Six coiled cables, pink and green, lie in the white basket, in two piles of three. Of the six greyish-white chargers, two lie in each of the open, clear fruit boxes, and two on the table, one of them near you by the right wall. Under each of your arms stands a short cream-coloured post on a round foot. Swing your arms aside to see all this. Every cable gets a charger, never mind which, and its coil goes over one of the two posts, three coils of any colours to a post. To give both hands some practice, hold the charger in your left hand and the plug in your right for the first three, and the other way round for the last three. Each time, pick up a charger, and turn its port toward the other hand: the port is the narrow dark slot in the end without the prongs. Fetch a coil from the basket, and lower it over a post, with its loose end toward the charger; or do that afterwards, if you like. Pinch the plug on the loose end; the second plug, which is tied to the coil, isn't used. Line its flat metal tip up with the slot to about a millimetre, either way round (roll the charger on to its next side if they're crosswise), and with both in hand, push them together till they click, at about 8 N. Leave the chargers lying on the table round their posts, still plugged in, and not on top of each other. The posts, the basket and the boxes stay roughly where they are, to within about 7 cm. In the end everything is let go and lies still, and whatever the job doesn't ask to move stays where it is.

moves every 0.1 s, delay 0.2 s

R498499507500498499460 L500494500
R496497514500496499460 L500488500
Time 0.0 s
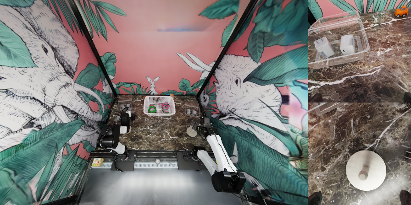C551 R596694331516588545580515442085 L432705379491543590599515502095

R493494528501492497462 L500478496499500500500
R490488541503488496482 L500468495498501500500
R490484544505487495491 L501467495498501499500
R491482547506486494500 L501477487492502499460
R490482548505485494500 L503490478486503498460
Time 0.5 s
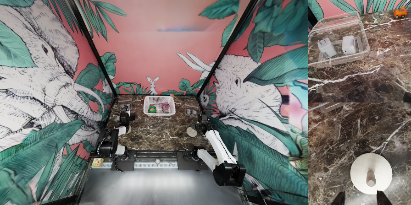C551 R594695338514589543585512448038 L432697378492543590599515502095

R489480551506484494500 L502495471483504498479
R488481552506483494500 L502496467481505498500
R487483551505483494500 L502497464480505498500
R485484550505482494500 L504499462478506498500
R484484551504482494500 L505500459477506498500
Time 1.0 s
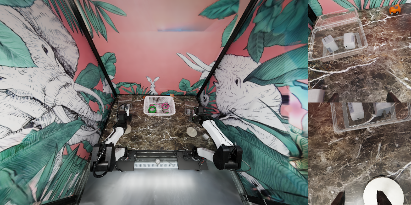C551 R591691355511588547593507464038 L432691369495557582599513497056

R484484550504482494500 L504499456476506497500
R486486544504484495500 L504500458478506497500
R488489535504486496500 L504498455477506497500
R490491526503489497500 L505498454477507497500
R491492520502491497500 L505496458480506497500
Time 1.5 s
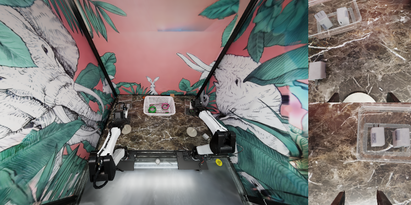C551 R587687372508586550598502481038 L432690355500575566599509489056

R493494515502493498500 L505495462482506497500
R494496510501495499500 L506496466484506497500
R495497507501496499500 L505495470487505498500
R496497506501497500500 L504495475489504498500
R496497506 L504496479491504498500
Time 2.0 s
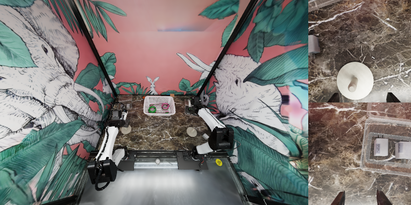C551 R586686376507586551599500487038 L433688343505588547598504482056

R496497506 L503494484494503498500
R496498505 L503494486495503498500
R497499503 L503494487495502498500
R498499501 L503492488495502498500
L503492489496502498500
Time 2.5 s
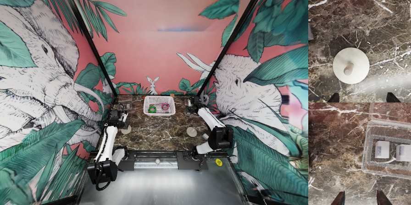C551 R585686377506585552599500489038 L433688337507592539598501480056

L502494491497502499500
L502496494498502499500
L502496496
L502495498
L501495498
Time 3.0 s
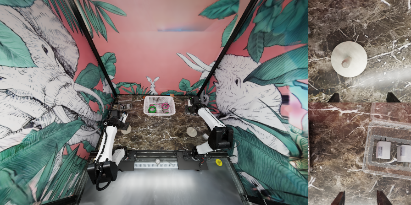C551 R585685377506585552599500489038 L433687335507593536598501479056

L501495498
L501495499
L502496499
L501498500
hold
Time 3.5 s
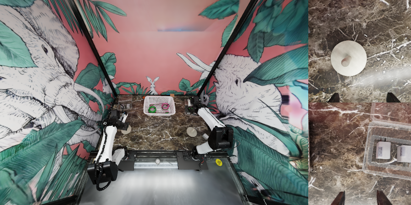C551 R585685377506585552599500489038 L433686335508593536598500478056

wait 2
R496500503500498499500 L498499507501498500500
R492499505500495499500 L495500515502497500500
R485499509499490499500 L491501529503494500500
R480499512499487498500 L487502541504492500500
R480500511498486498500 L487501543506492500500
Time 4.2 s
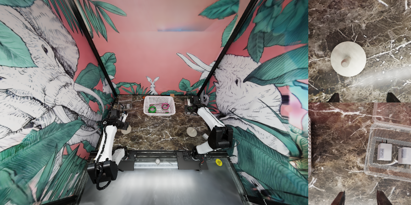C551 R582684380504585553600499494038 L433687338508593535598499479056

R478502509497485498500 L485499546508491501500
R478502508497484498500 L483498548509490501500
R477503508496483498500 L482499551508489501500
R475503508496482498500 L480500553508488502500
R475504507495482498500 L480500553508488502500
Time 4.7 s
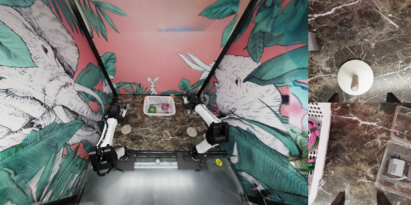C551 R574683387495584554599497513038 L429688354507591540599498487056

R475504506495482497500 L479499552509488502500
R475505506495481497500 L479499552509487502500
R475505505494481497500 L479500552508487502500
R476505505494481497500 L479500552508487502500
R476506505494481497500 L479501552508488502500
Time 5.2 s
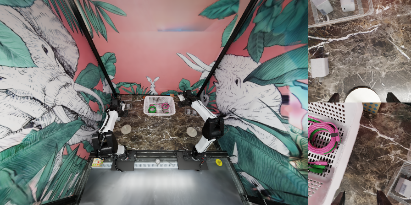C551 R565682393487585551594495532038 L424689370503589546600499497056

R476506504494481497500 L479501551508488502500
R476507503494481498500 L479502550508487502500
R471507504493479497500 L479508549507487502500
R468507506493477497500 L480513547507488502500
R476508501493481497500 L484512534505490502500
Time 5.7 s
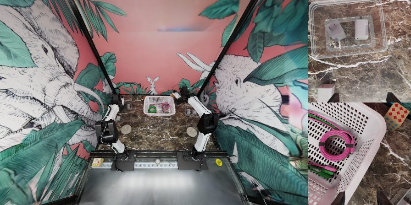C551 R554680401478586546583492555038 L418690390496585552600499509056

R478510498492481497500 L488512522504492502500
R481511496491482497500 L490509514504494502500
R480509500492483497500 L492509513504495502500
R481515495491485497500 L493510510502496501500
R485519490489487497500 L493511506501496501500
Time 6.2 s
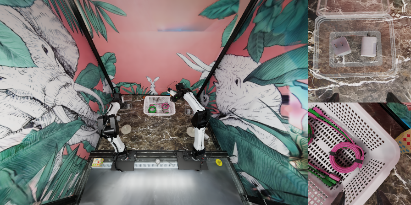C551 R545678408471586541571490570038 L416693397494583555599498514056

R489520489489489497500 L494510504500496501500
R492519490489491498500 L494508504501496502500
R495518488490493498500 L494509504500496502500
R497519487490495498500 L495509503500497502500
R497520486490496498500 L496509502
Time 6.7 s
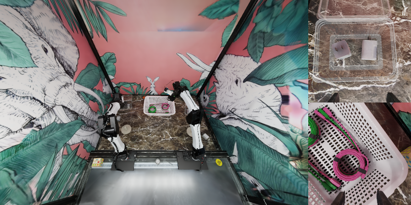C551 R540681410469589534561491579038 L416693398493583556599499515056

R497519489490496499500 L498507500
R497519489491497499500 L499505499
R499517489491498499500 L500504499
R500515487492498499500 L501502499
R499513488493498499500
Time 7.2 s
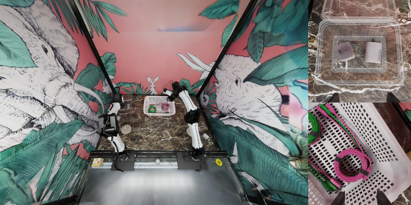C551 R540684410469590531559493580038 L415695399490583556599500517056

R499513489493498500500
R499513489493499500500
R499513489493499500500
R500512490493499499500
R500508492495499500500
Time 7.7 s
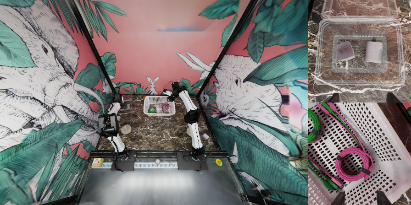C551 R539685409469591528559495581038 L415695399490583556599500517056

R500504496
hold
hold
hold
hold
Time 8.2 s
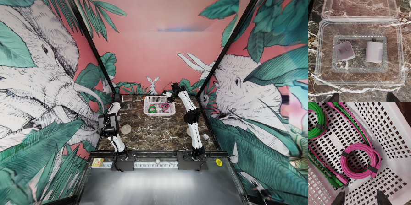C551 R539687407469592524558498582038 L415695399490583556599500517056

R499501500 L499501501499502500507
R498503499 L498501502498504502507
R496504499 L497502505495509504505
R494497501 L495502507493514507500
R493489504506501501500 L492499511492518509500
R493485504506501501500 L491498510491521510500
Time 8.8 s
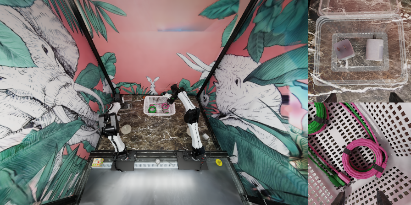C551 R539694405470594518557502582038 L414698400491585552599505510062

R492486503506501501500 L492499509490523511500
R491488502506502501500 L493500508489524511500
R490492501506502501500 L494502506489525511500
R489492501506503501500 L493502506488525511500
R489489503507503501500 L492503505488525511500
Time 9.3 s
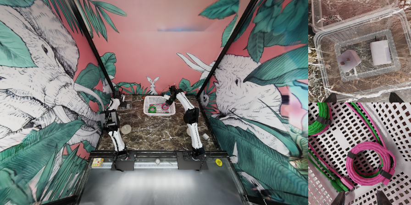C551 R536698403470594516556504583038 L411699404491589545598517486062

R490488505508503501500 L491502505488525511500
R492487505507503501500 L491503504487524511500
R494488506507503501500 L491503503487524512500
R495488506507503501500 L490503503487524512500
R495490505507503500500 L490504501486524512500
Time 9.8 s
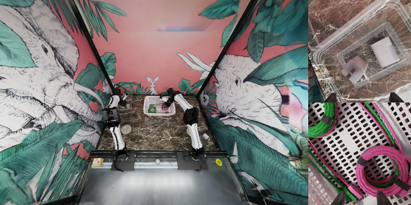C551 R531703401470594515555504583038 L408700409492593537586525456062

R495489505507503500500 L491504501486524512500
R494488506507503501500 L491504500486523512500
R496485507508503501500 L492505499485523511500
R498482508508503501500 L492505499485523511500
R499479509508503501500 L495505496488517508500
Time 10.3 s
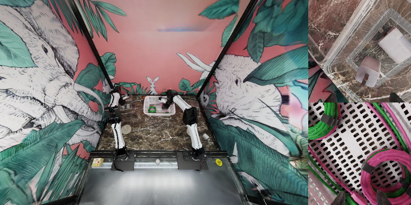C551 R529708400470594514556505583038 L404702414486595528567530432062

R500478509508503501500 L498507491489513506500
R500479508507503501500 L499508490490511504500
R500480507506503500500 L499507496492510504500
R500480507506503500500 L500506498494508503500
R500481507506502500500 L501508496494505502500
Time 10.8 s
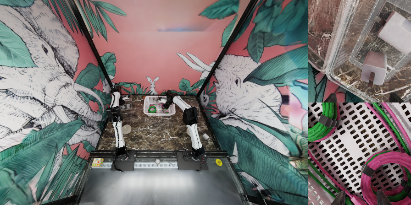C551 R529708400470594515556504583038 L401704414483596522552528419062

R500482507506502500500 L503508495495504500500
R501482507506502500500 L503505497496503500500
R501482507506502500500 L503503498497503500500
R500482507506502500500 L503502498498502500500
R500482507506502500500 L503501497
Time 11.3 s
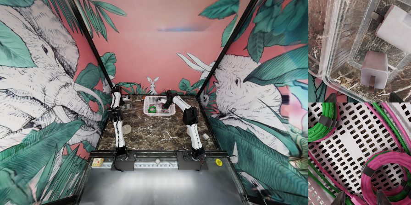C551 R529708400470594515556504583038 L401707414482597519549526417062

R500482507506502500500 L503501497
R500482506506502501500 L503500497
R500484505505502501500 L503500497
R500490504503501501500 L503500497
L502500497
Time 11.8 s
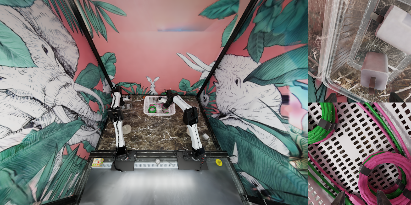C551 R529703402470593521557500582038 L402707414482597518548525416062

R501506499 L501500498
R501506499 L500499498
R501506499 L500497500
R501506499 L499497500
R501506499 L499496501
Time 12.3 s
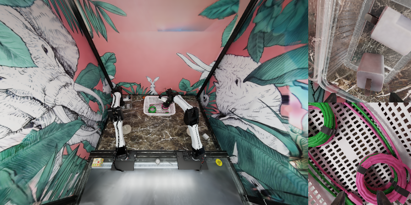C551 R529702402470593522558499582038 L402708413483597517548523415062

R501506499 L499496501
R501506499 L499496501
R500506499 L499497502
R500506499 L499497501
R501513499 L499503502500500500500
R500520499 L499510502499500500500
R500524499 L499515502498500500500
R500522501 L499521501
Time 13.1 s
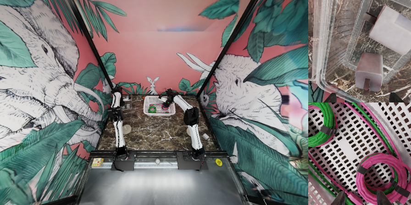C551 R529704402470593521558500582038 L402707413483597517548523415062

R499517504 L500524501497500499500
R498514505 L500526501496500499500
R498512505 L499526500496500499500
R499512503 L499526500496500499500
R499513502 L499523500497500499500
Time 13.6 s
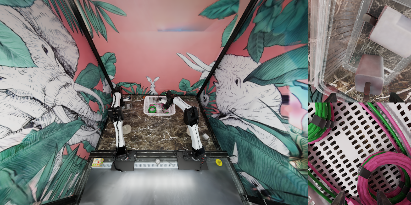C551 R529710401470593521558500582038 L402711413483597515548522415062

R499513502 L500523500
R499509503 L500522500
R499507502 L500521499497500500500
R499505501 L499514501
R500505501 L499514501
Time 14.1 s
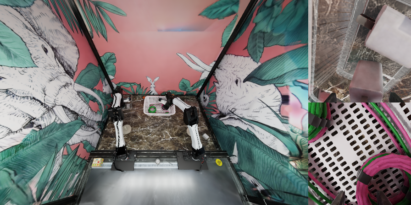C551 R529713402470593521558500582038 L402714413483598514548521415062

R500504501 L499514501
R500504501 L500514501
R500504500 L500513500
R500503500 L500508501
R500502500 L499503501
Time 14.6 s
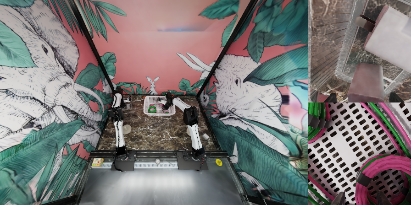C551 R529714402470593521558500582038 L402717413483598513548519414062

hold
hold
L500498500
L500497501
L500497500
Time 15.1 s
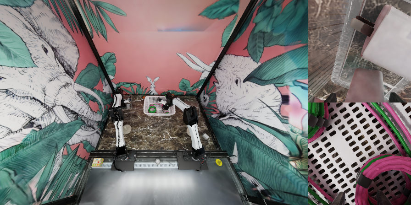C551 R529715402470593521558500582038 L402718413483598512548519414062

L500497500
L500498500
L500498500
L500498500
R500498500500500500470 L500498500500500500460
R500497500500500500470 L500499500500500500460
R500497500500500500485 L500498500500500500475
R500497499500500500493 L500499499500500499481
R500497499500500500493 L500495499501500500481
R500497499500500500493 L500490499501500500481
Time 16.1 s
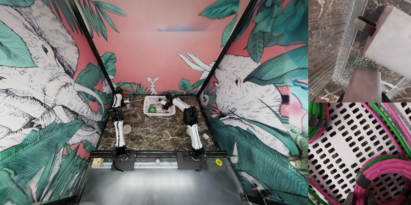C551 R529715402470593521557500582016 L402717413483598513548519414038

R501493499 L500479500503500501490
R501489499 L500467500505500501490
R501474499 L500454500507500501490
R500459499 L500441501510500502490
R500447500 L501437500511500501490
R501444498501501500490 L503440499511501501490
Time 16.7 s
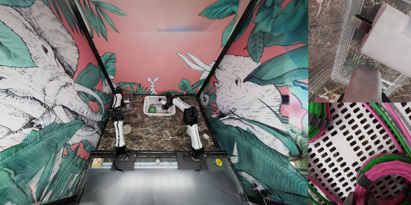C551 R529711402470593521557500582016 L402714413483598513548520414038

R503449494 L505449496509501500490
R505453490499502500490 L510464491506502497490
R506455489500503500490 L515474488505504494490
R507457488501503500490 L519478487505505492490
R505464490 L515478494506504494490
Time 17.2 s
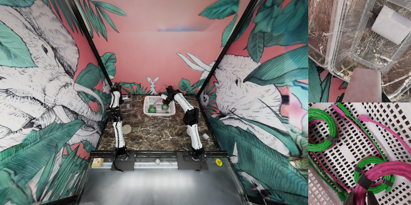C551 R528691403468592525558498581015 L403700410483597520547525416038

R505456493505503501490 L518478495508505492490
R506449493507503502490 L523481492508506490490
R506438493510504503490 L529485485506507488490
R506443495510503503490 L523483492507505490490
R508439492511505504490 L526483492508507489490
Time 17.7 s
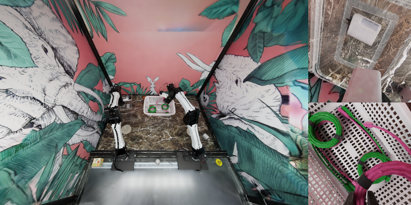C551 R529681401468591527560498580015 L410699403495598519545519413038

R510435490511506504490 L531486487507508486490
R510438489511507504490 L532488484506508486490
R514445485507510502490 L537487482506509484490
R518453480503513501490 L540486481507510483490
R518464482501512500490 L536487484507509485490
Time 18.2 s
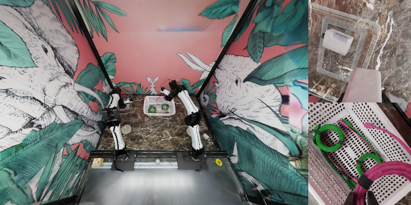C551 R531667399466588534565495576015 L419699395510598519541514410038

R521471478498514498490 L538487483507510483490
R524474475496517497490 L539488481507510482490
R522474477497516498490 L535489483506509484490
R525475474498518498490 L538488480505509483490
R528477470498519498490 L541488480506510481490
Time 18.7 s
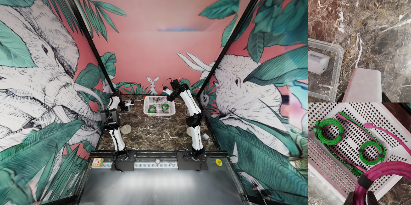C551 R535666392474592530575500566015 L428700386526595518535508407038

R525479474500517498490 L537489480505509483490
R526484477503519499490 L539489478505509482490
R527493478505521499490 L541488477506510481490
R525496482506519499490 L536489479505509483490
R524494486509520500490 L538488478505509482490
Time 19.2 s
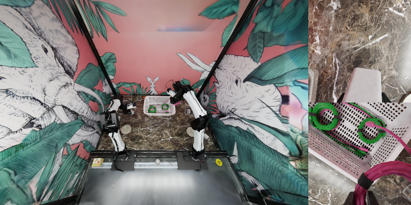C551 R543667380482595524586503550015 L439700378543589515528503404038

R524496489512522501490 L539488478505509481490
R524498489510520501490 L537489477504508482490
R526499489510521500490 L538488476504509481490
R527499490511522500490 L539488475504509480490
R527501490510521500490 L536488476504508481490
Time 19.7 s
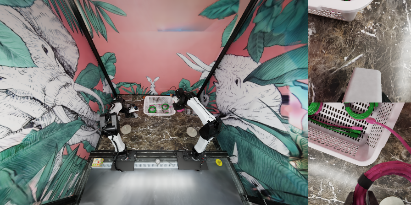C551 R551673370489596527595502531015 L450701369557581510519499402038

R529501488510522500490 L538488474504509480490
R530502488511523500490 L539488474504509479490
R528502489510521499490 L536488476504508480490
R530503487509522499490 L537487475504508479490
R531504488509523499490 L538486474504508479490
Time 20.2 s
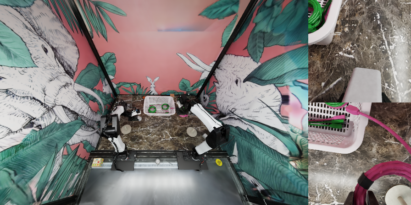C551 R560681360497596529600501508015 L461702359571570503509496400038

R531505488508521498490 L535486476504507480490
R532506486508521498490 L536486475503508479490
R533507486508522498490 L536486474503508478490
R531507486508521498490 L533487475503507480490
R532507486508521497490 L533487474502507479490
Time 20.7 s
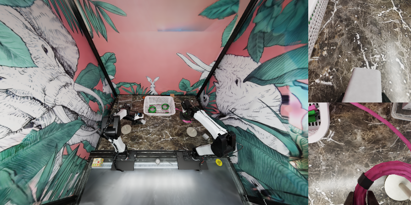C551 R570689350505595530598500482015 L473703349583556495497495400038

R533509485508522497490 L533485475503507479490
R532509486507520497490 L531485477503506479490
R529508488507519497490 L528485479502505481490
R525506493507516497490 L523484483502504482490
R522506494507514497490 L519483486501503484490
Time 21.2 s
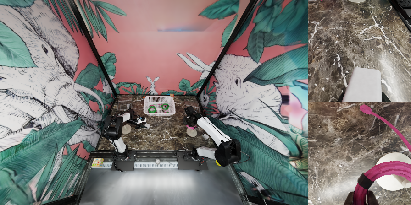C551 R579696342512595528592500461015 L483704340589543487487497401038

R520504496507512496490 L516484487500502485490
R518501497507510496490 L514485488500502487490
R515498500507508496490 L511485490499501488490
R514497501506507496490 L510485490499501489490
R513498501506506496490 L509485490499501490490
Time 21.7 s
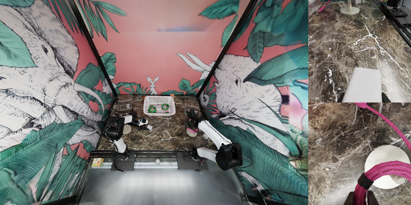C551 R583700339515595528588500452015 L487704337592536485484500401038

R514499500505506496490 L509486489499502490490
R514500499505506496490 L509486489498502490490
R514499500505506496490 L509487489498502490490
R512497501506505496490 L507488489497501490490
R510495502506504496490 L505488490498501491490
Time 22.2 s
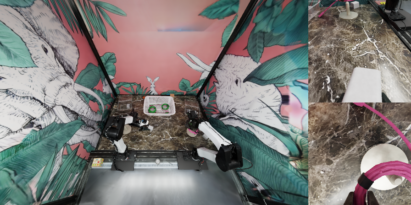C551 R585703337516595527586500448015 L490703336593533483482501402038

R509493503506503496490 L504487492498500492490
R509493503505503496490 L503487493498500492490
R509493503505502496490 L503487492498501493490
R509493503505502496490 L503487492498501493490
R508494502504502496490 L503488493498501494490
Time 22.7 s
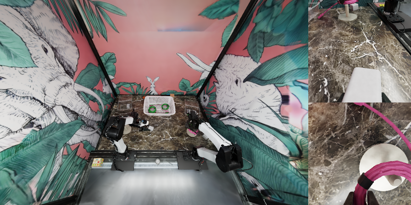C551 R586703338517594529585501447015 L490703335594531483482501402038

R506497501502502497490 L502491495498501495490
R503499500 L501495497499500497490
L500498499
hold
hold
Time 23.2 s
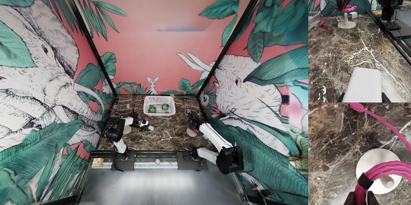C551 R588701338521593532584500446015 L491700333595526482482500402038

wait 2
R499495499499498500490
R499489499500496500490
R498479497500490500490
R497470497500484500490
R495468497500478501490
R494473494499473501490
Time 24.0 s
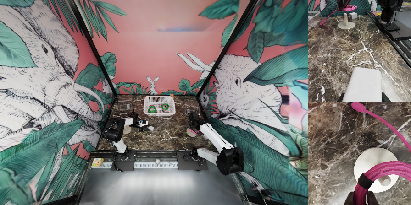C551 R588698337520592533586499449015 L491700333595525482482500402038

R493484490498470501490
R492490490497468501490
R491493491498467501490
R491496492498466501490
R491498491499465502490
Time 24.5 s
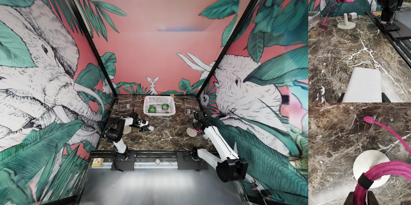C551 R589692335511592537597498476015 L491700333595525482482500402038

R491500491499465502490
R490504490498465502490
R489506490499464502490
R489510490499464502490
R490513490500464503490
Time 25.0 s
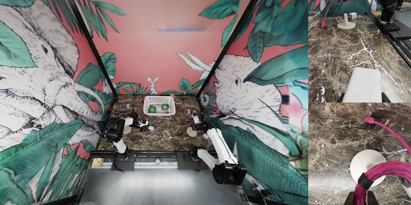C551 R590692332500593537600497509015 L491700333595525482482500402038

R489509493500472503490
R489509495501477504490
R488509498501481504490
R489511498501485505490
R491509500501487504490
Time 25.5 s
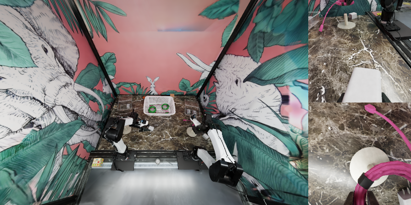C551 R590697328490594533593497537015 L491700333595526482482500402038

R492506502502489504490
R492505503503490504490
R492507503502492505490
R492506503502493505490
R492503504502494505490
